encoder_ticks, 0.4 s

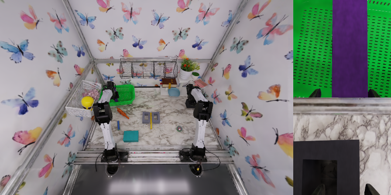R joints -6 138 123 -71 30 82, 473 -436 71, 2 -49 -87, -100 -1 -2, 46. L joints 9 129 111 -46 -4 -7, 533 396 103, 44 14 -89, 28 -96 -1, 56. Camera -124 59 888, 64 0 -77, 0 -100 0
1984,3623,3452,1245,2386,2986,46,2149,3511,3316,1526,2003,1968,56

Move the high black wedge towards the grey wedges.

1981,3628,3448,1245,2387,2983,39,2149,3511,3316,1526,2003,1968,57
